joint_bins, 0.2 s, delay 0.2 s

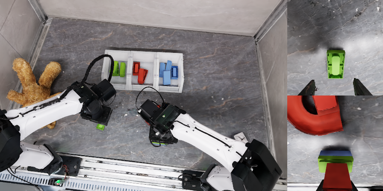R joints 55 87 56 -59 0 55, 143 -107 77, 0 -1 -100, -2 -100 1, 31. L joints -37 87 53 -56 0 -27, 196 152 62, 0 0 -100, -19 -98 0, 56. Camera -28 -41 878, 39 3 -92, 11 -99 2

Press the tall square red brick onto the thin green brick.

128 128 127 129 128 128 51 129 132 123 137 128 129 152
